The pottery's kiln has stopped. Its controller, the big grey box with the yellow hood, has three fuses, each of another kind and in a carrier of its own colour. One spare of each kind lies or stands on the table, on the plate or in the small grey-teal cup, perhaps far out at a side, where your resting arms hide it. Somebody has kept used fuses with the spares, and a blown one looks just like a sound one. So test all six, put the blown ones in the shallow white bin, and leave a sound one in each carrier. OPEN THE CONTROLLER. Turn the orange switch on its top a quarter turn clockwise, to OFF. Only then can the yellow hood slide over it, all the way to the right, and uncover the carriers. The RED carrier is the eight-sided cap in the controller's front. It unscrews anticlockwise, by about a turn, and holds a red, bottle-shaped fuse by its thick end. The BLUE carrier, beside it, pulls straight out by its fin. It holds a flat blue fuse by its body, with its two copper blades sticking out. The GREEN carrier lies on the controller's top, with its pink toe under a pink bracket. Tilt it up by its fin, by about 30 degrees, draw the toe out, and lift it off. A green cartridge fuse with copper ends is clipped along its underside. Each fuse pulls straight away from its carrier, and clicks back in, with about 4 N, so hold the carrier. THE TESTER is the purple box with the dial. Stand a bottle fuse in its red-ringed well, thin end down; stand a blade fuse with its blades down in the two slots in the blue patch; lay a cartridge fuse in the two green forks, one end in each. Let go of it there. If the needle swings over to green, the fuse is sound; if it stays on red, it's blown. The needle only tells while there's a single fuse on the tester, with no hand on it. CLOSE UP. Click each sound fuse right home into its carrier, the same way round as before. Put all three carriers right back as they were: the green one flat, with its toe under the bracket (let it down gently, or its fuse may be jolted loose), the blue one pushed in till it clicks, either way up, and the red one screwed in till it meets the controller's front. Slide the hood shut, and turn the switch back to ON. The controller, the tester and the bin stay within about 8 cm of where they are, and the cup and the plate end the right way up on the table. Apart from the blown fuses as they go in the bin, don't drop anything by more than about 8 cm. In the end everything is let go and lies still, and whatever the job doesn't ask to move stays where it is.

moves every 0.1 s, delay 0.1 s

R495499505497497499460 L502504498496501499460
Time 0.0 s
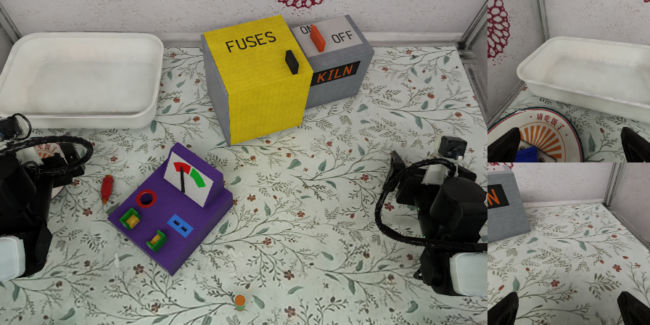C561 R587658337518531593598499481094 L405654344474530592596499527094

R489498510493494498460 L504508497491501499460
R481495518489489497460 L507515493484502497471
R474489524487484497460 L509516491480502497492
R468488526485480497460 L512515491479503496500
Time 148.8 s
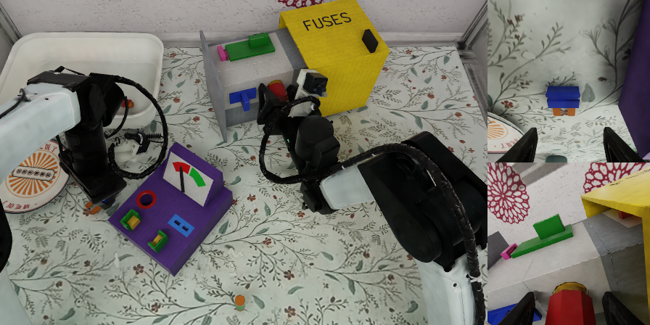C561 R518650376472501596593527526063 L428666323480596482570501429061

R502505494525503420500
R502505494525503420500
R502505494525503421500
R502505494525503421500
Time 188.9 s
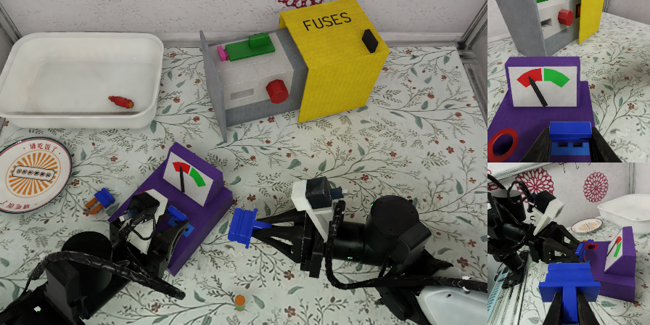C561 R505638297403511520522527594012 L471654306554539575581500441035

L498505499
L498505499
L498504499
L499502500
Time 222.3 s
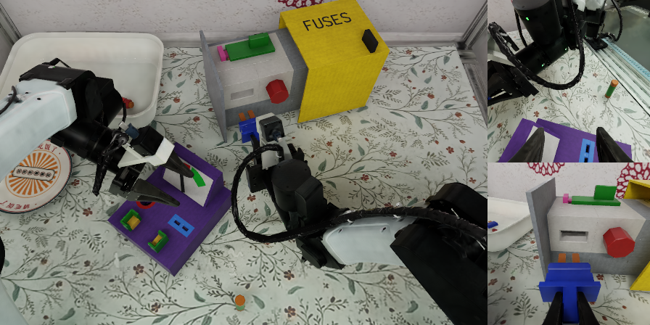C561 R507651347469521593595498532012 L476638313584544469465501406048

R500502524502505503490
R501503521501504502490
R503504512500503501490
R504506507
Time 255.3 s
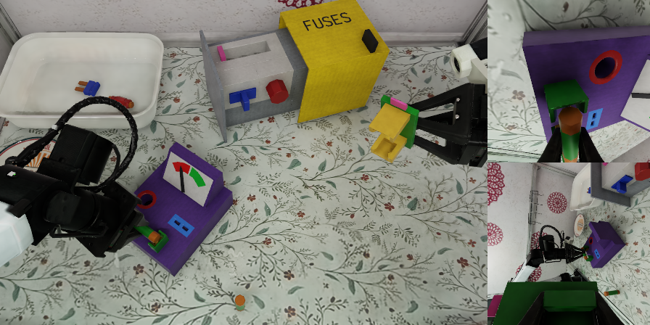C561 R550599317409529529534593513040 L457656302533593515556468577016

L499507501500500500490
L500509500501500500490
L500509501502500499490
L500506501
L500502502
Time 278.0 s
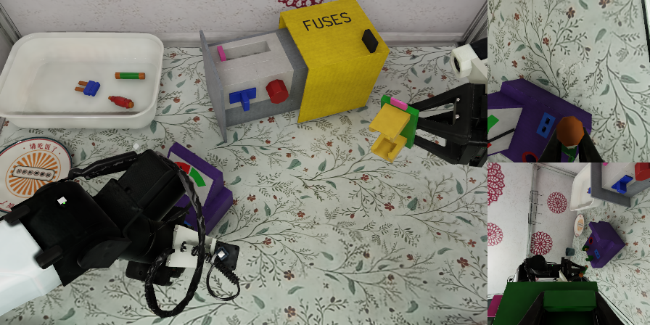C561 R550599317409529529534593513040 L476646292530594516479523405015

L461492513507505529490
L461492513508505528490
L462494511508506528490
L463495511508507528490
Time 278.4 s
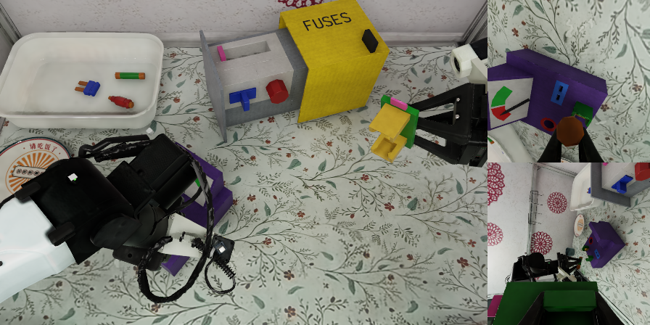C561 R550599317409529529534593513040 L468643299507597525469526408015

L465497510508508529490
L468498510508509528490
L472500510508510527490
L474503510508511526490
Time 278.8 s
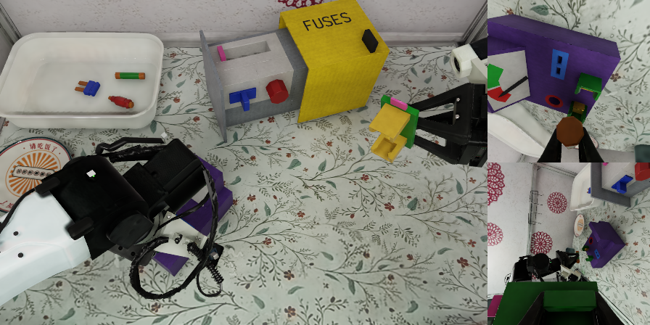C561 R550599317409529529534593513040 L461643303486593535457526414015

L478507506505510523490
L482510503503509520490
L487506501502506514490
L490502500501504509490
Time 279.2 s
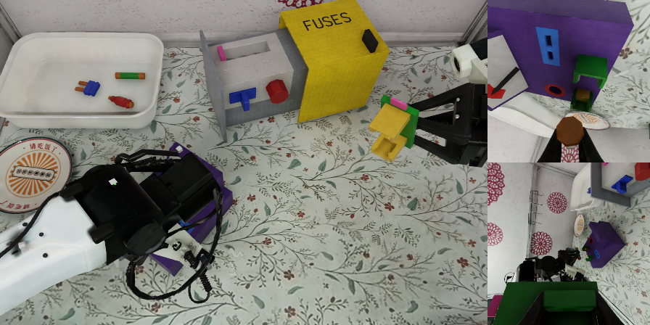C561 R550599317409529529534593513040 L457645306473587543444522420015

L491500499500502506490
L491500497499501505490
L491505496499500505490
L491510496498500505490
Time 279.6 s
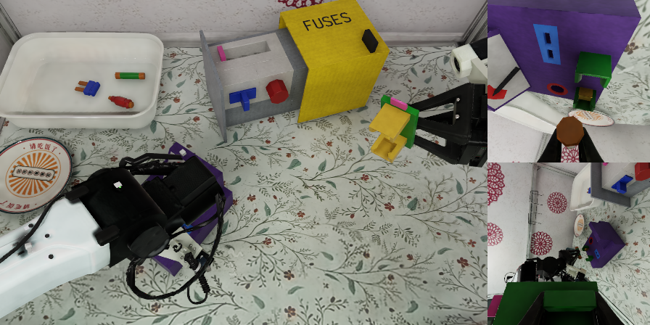C561 R550599317409529529534593513040 L457645306472585545442522422015

L492513496498500504490
L494513497499500503490
L495512498
L496510498
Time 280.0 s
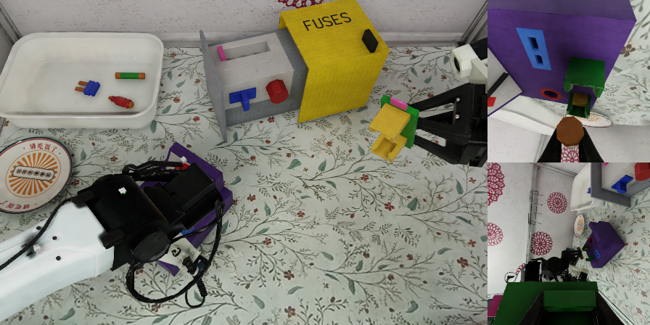C561 R550599317409529529534593513040 L456648306470585544442520421015

L497509499
L497510499
L496511498
L496508498
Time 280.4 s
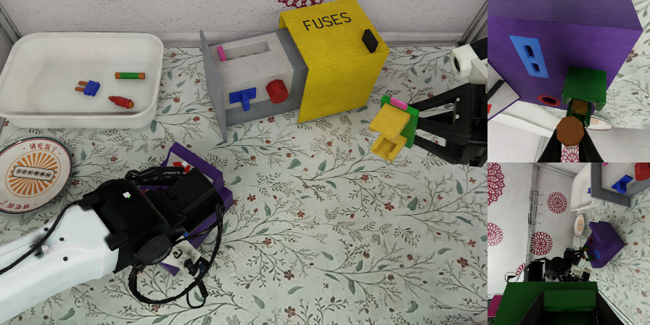C561 R550599317409529529534593513040 L456651306470585544442521421015

L496504498
L496502498
L495501497
L495501497499500503490
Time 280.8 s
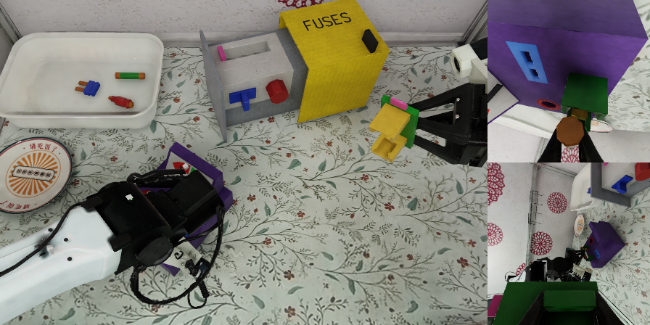C561 R550599317409529529534593513040 L456652306471585545442521422015

L495501497498500503490
L495501497498500503490
L495501496498500502490
L496501497
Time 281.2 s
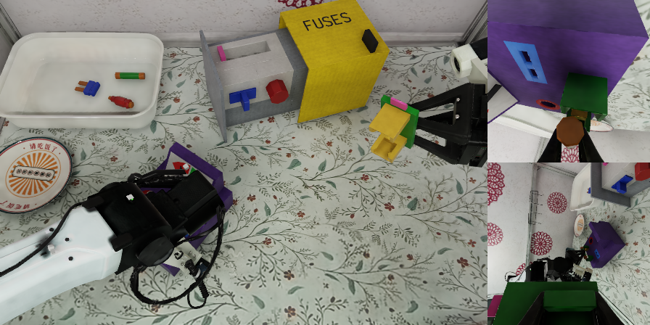C561 R550599317409529529534593513040 L456653306470584544442521421015

L497500497
L498499499
hold
hold
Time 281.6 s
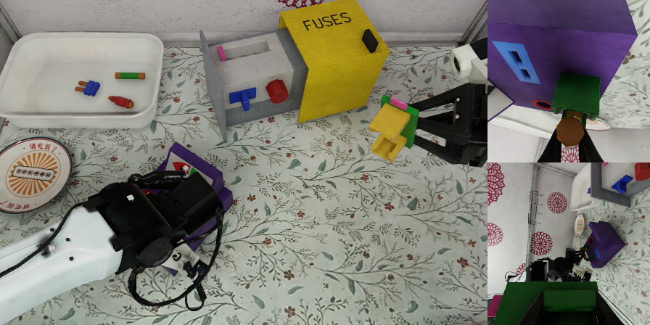C561 R550599317409529529534593513040 L455653305469584543441519421015

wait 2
L499504500499500501490
L498509500496500502490
L498509500497500502490
L499508500497500502490
L499505500
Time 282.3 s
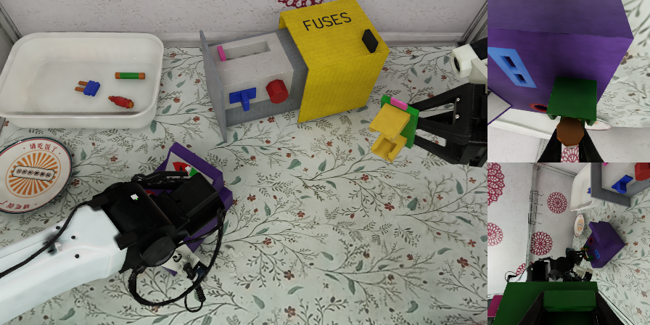C561 R550599317409529529534593513040 L455654305467585542440516422015

L499504500
L499506500500499499490
L500508500500499498490
L500509501501499497490
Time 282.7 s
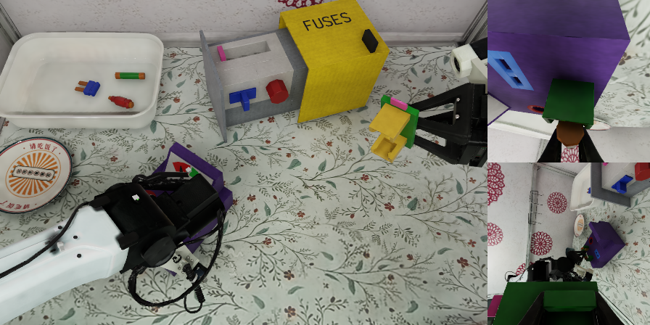C561 R550599317409529529534593513040 L455655305467585542440515422015

L501509501502499496490
L501506500501499497490
L500503500
L500500499500499498527
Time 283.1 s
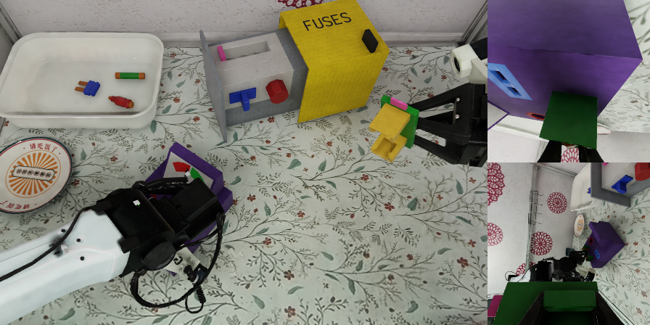C561 R550599317409529529534593513040 L455657305468584543440517422015

L500500499500499498527
L500500499500499498522
hold
L503493496
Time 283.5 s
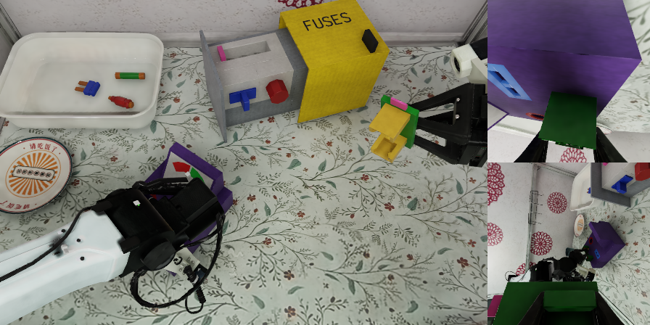C561 R550599317409529529534593513040 L455657305468584543440517422041

L506486494
L508479491
L511474490
L509480492
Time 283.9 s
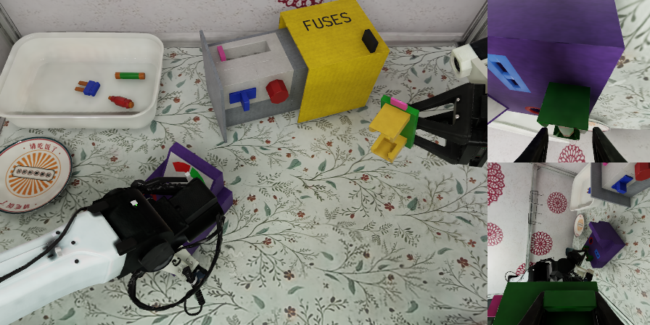C561 R550599317409529529534593513040 L455654304468584543440517421041

L505488494
L502495496
L503496497
L505496499
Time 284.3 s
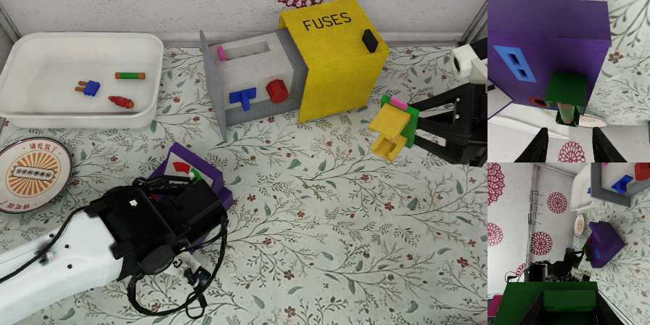C561 R550599317409529529534593513040 L456651302468584543441517421041

L505496499
L505496500
L504497500
L502499500
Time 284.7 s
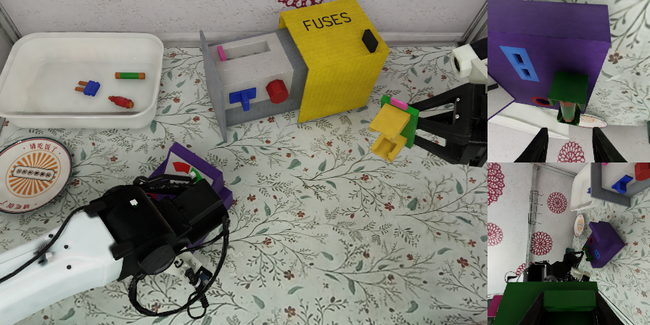C561 R550599317409529529534593513040 L456650302469585543441518421041

hold
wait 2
L499505502498501496500
L498509504495502493500
L497517506493503490500
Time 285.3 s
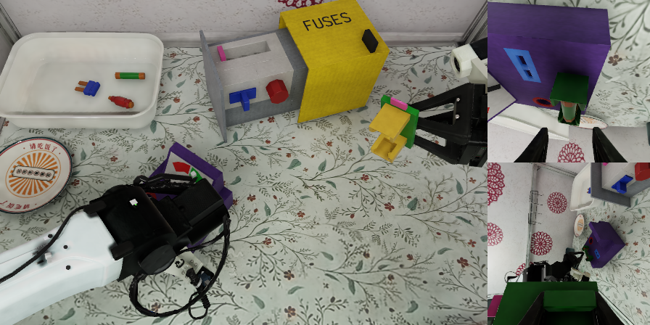C561 R550599317409529529534593513040 L457650302470586542442518421041

L495525508492504489500
L497528508494504491489
L501525508496505493489
L504516507499504495493
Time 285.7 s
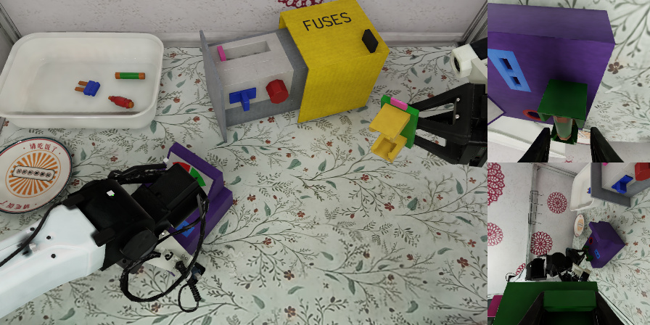C561 R550599317409529529534593513040 L454656304477591535443517420034

L504510506500503497500
L502508504
L499508502
L498508502
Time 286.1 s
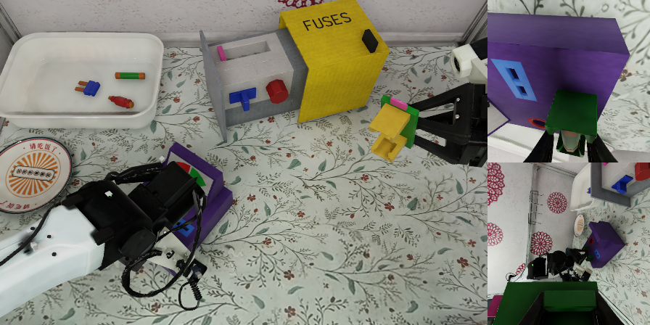C561 R550599317409529529534593513040 L456658305481591536442519421031

L497508501
L498507501499501500470
L499505501499501500470
L500503501499500500486
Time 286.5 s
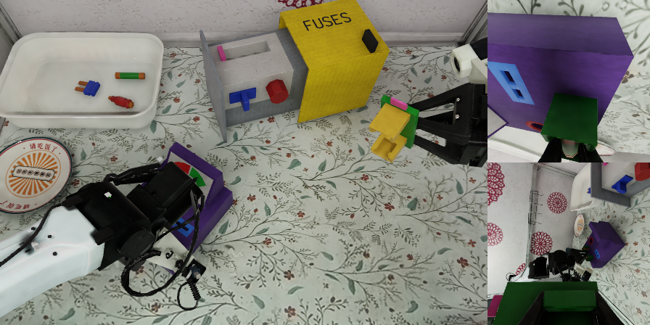C561 R550599317409529529534593513040 L455659305482591536441519422015

L500503500500500500486
L499497500499500500485
L499490499
L499481498
L498471497499498501490
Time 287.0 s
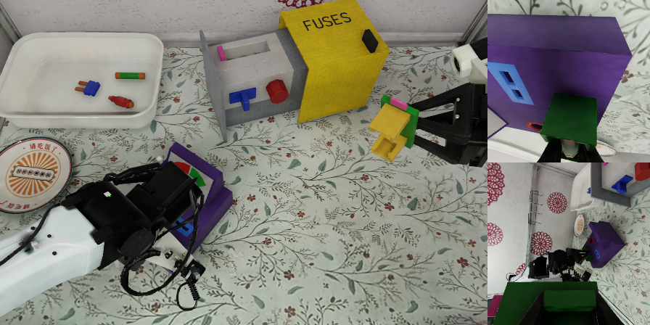C561 R550599317409529529534593513040 L455659305482592535441519422015

L504464497499495497490
L508461496500492494490
L516465493499488489490
L521468490498485486490
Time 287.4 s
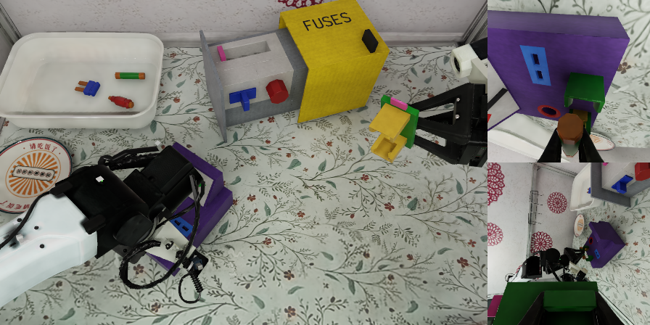C561 R550599317409529529534593513040 L457651306484593534444520419015

L528471488497482483490
L532473487496482481490
R502510497497502501490 L535476487495481480490
R505519493494504502490 L537477487494481479490
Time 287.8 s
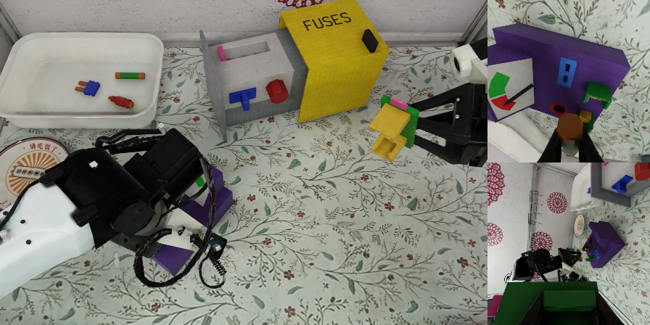C561 R550599317409529529534593513040 L465644304495595530461526412015

R509531488490507504490 L537478488495483479490
R510535485489509505490 L537479489495484479490
R509529487491508504490 L531481491497487482490
R508529487491508504490 L533480495498487482490
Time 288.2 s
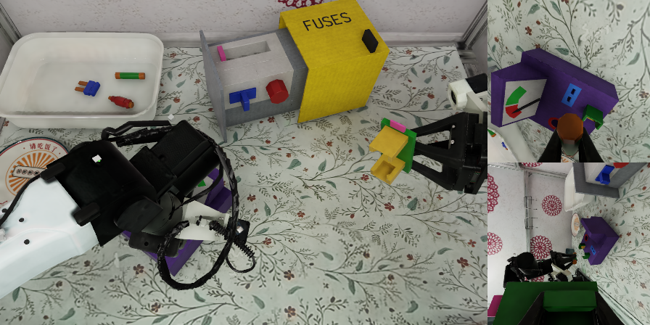C561 R553610312410530532531595499040 L474641301508597525480526406015

R510530488490509505490 L536479496498488481490
R509531487490509505490 L536479498499489481490
R509532487489509505490 L539478498499489480490
R509533487489509505490 L541477498499488479490
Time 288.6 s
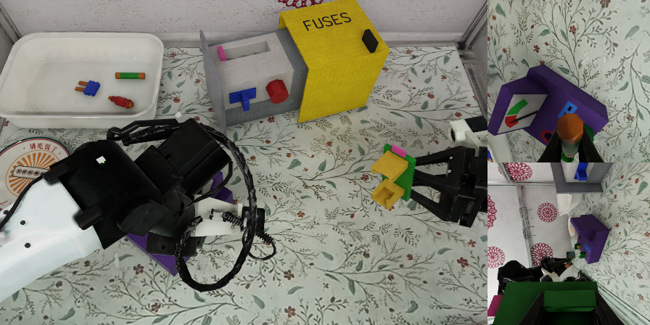C561 R556620308412530537526595485040 L481639299518596522494524403015

R508530488490508505490 L539477499500490480490
R505528486491507505490 L544475499500489477490
R501526485492507504490 L548473498499488475490
R496518485494505503490 L553472497498487472490
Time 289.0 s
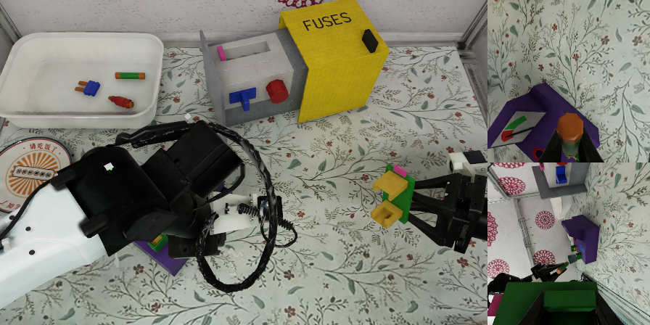C561 R558631303414530541519594473040 L490637298531593522507521403015

R491509487496502502490 L554472496497486471490
R494502494 L554473496496486470490
R497502498 L553475495496486470490
R497503498 L553476495495486470490
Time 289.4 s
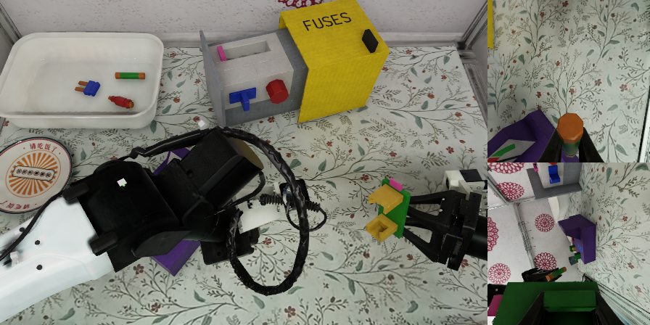C561 R557634300415529544517594470040 L503634296548585524523514404015

R497504498 L553473495495487469490
R497504497 L553471497495486468490
R497503497 L553471497495486468490
R497502498 L552472498495486468490
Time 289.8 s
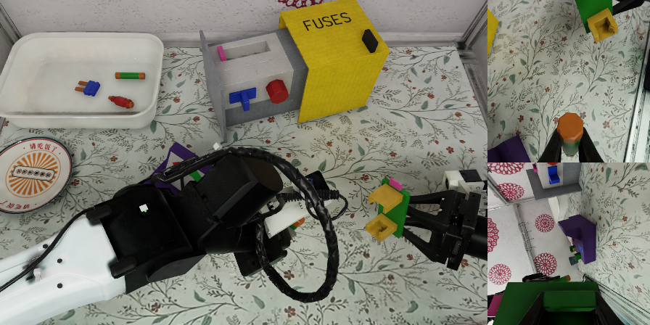C561 R557634300415529544516594469040 L516633294563574526537501407015

R498502498 L550472500496485468490
L547472503496484469490
L542470506497483470490
L533469507499486474490
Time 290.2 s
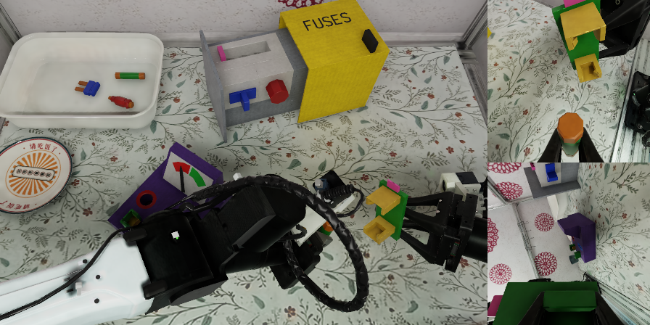C561 R556634299415529543516593468040 L529634291574561528546485412015

L528471507500487477490
L524473506500488480490
L523477505500490482490
L520479503500491484490
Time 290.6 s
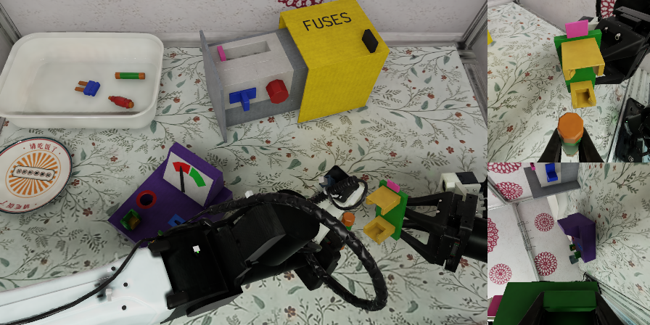C561 R556634299415529543516593468040 L536633292579551534552475418015

L515479503501493486490
L513480502501494488490
L512482502501494489490
L513484501501494489490
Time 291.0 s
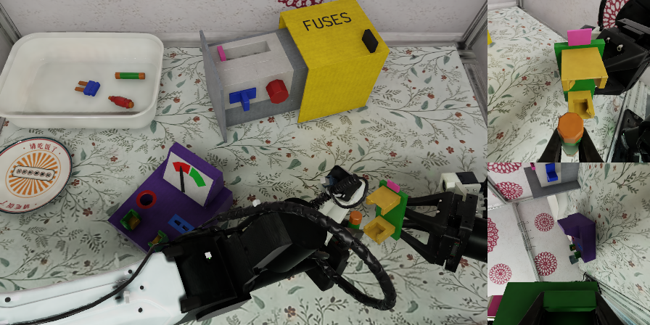C561 R556634299415529543516593468040 L539633293580547537554470421015

L513486500501494490490
L510484499501496491490
L508482500502496492490
L507480500502497492490
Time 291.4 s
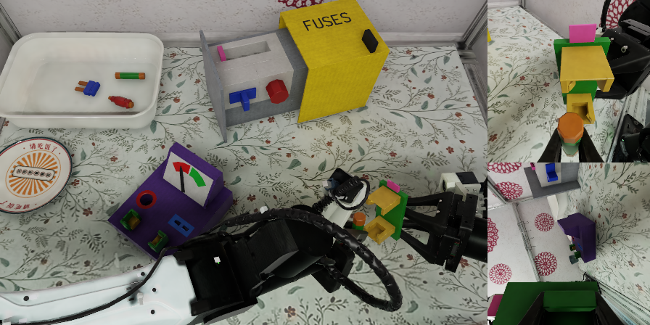C561 R556634299415529543516593468040 L541635293580546539556468424015

L506480500503497492490
L506481499503498493490
L506481499503498493490
L505483499502498494490
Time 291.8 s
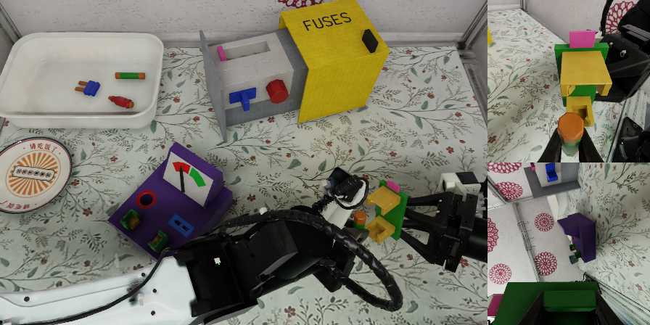C561 R556634299415529543516593468040 L541634293580544540556467424015

L504486500501499495490
L502489501501499497490
L501491501
L501492501
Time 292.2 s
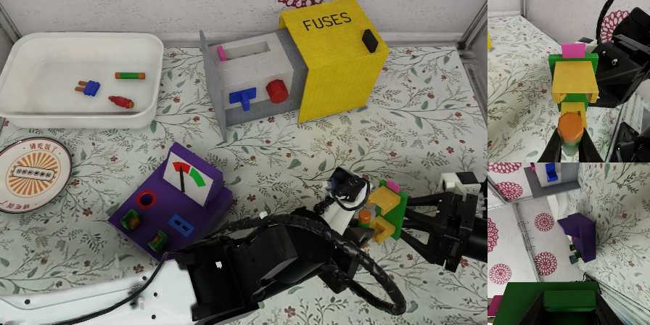C561 R556634299415529543516593468040 L542632292581541542556466424015

L501493500
L501493500
L501494500
L501495500
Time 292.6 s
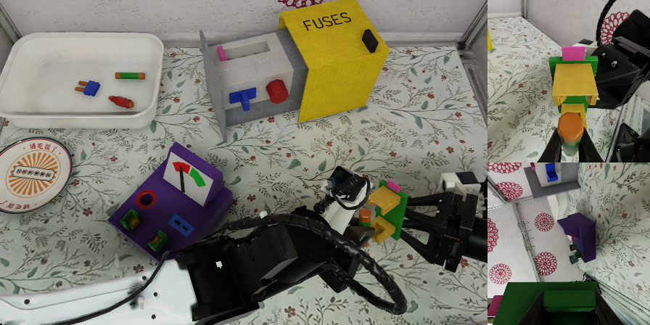C561 R556634299415529543516593468040 L542631293581540542556466425015

L500497499
hold
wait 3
R499501499
R498502499499501500490
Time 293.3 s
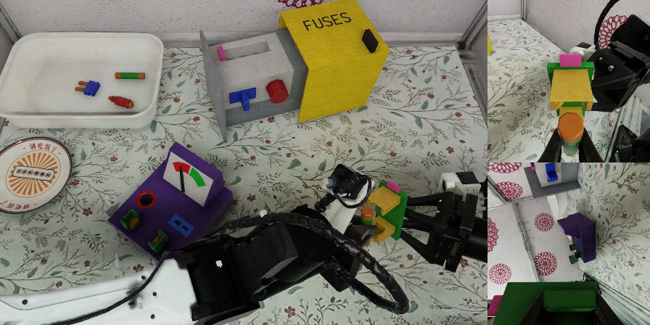C561 R556634299415529543516593468040 L543630293582539542556466424015

R498502498
R499502499 L499502499
L499502500
hold
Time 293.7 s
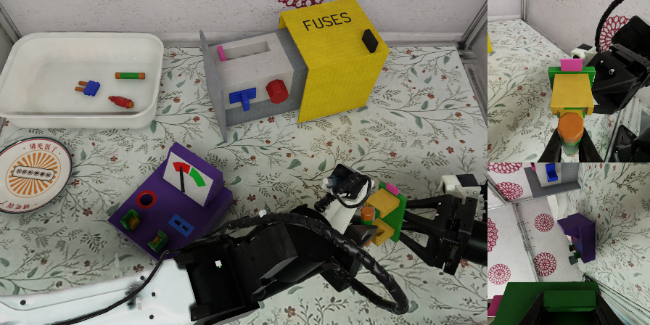C561 R556635299415530544516593468040 L543630293582539542556466424015

hold
hold
hold
hold
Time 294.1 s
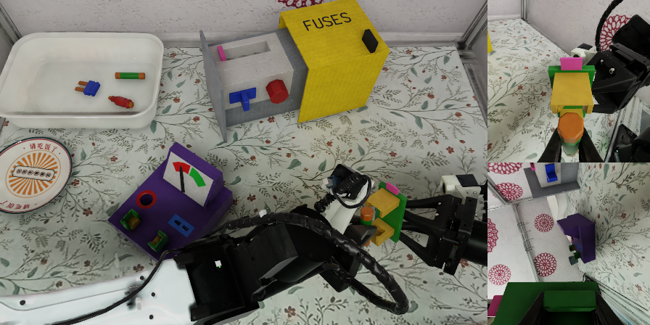C561 R556635299415530544516593468040 L543630293582540542556466424015

hold
R495500499500497501490
R490499496500495500490
R491499497501496500490
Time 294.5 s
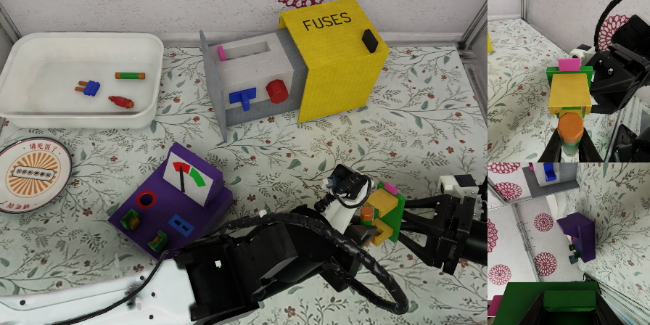C561 R555635298414530542516593467040 L543630293582540542556466424015

R495498498
R499498499
R500498500
R497497497501501500490
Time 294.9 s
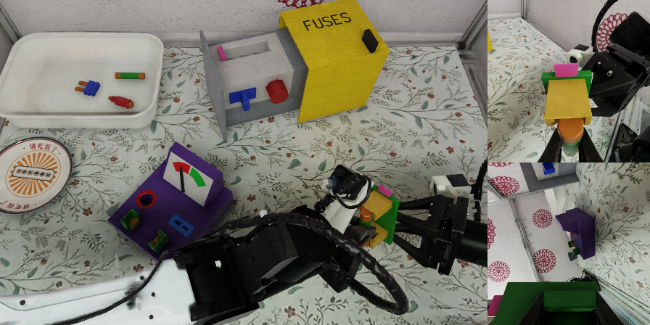C561 R553635298413530540517593467040 L542630293581540542556466424015

R495497495501502500490
R495497495
R495497496500502500490
R494498495499502501490
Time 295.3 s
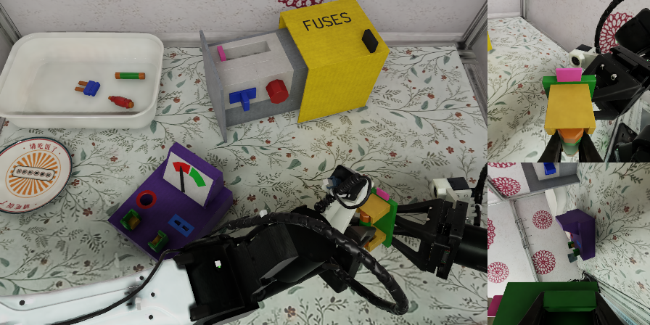C561 R552635297414530542517593468040 L542630292581540542556466424015

R495498496
R495497496500501501490 L501497502501499498490
R496496497499500502490 L501496505501498497490
R496497497499499503490 L501496506501498498490
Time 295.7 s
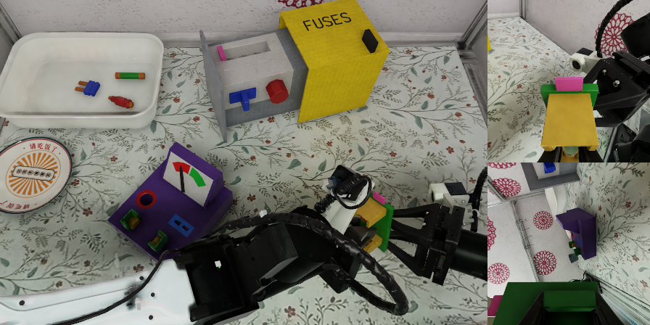C561 R551635295415530543516593467040 L542630292582540542556466424015

R496497497499499503490 L501496505501499498490
R496497496499499503490 L501496504
R496497496499498503490 L502496503
R496497496499498503490 L502496503
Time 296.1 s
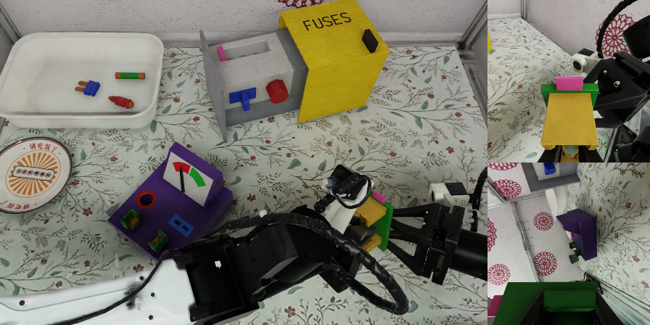C561 R551635295415530544516593467040 L542630292581540542556466425015

R496497496499498503490 L502496503
R496497496499498503490 L502496503
R496497496499498503490 L502496503
R497497497499498502490 L502496503
R497497497 L502496503
R497497497 L502496503
R497497497 L502496503
R497497497 L502496503
R497497497 L502496503
R497497497 L502496503
R497497497 L502496503
R497497497 L502496503
R500498499500500501490 L501498501501500499521
R502498501501501500490 L501500500501500499521
R502499502 L501501500500500500518
R504500505503502497490 L498507501
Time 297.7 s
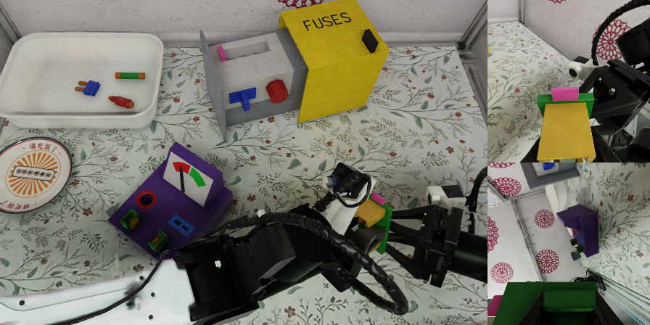C561 R549634294414528542513593464040 L544628293583536542554464424035

R506501506503502496490 L491510495499500505500
R507502507503503496490 L485509491498500506500
R507502507504503496490 L480507488498500506500
R507501508505503495490 L476507486498500506500
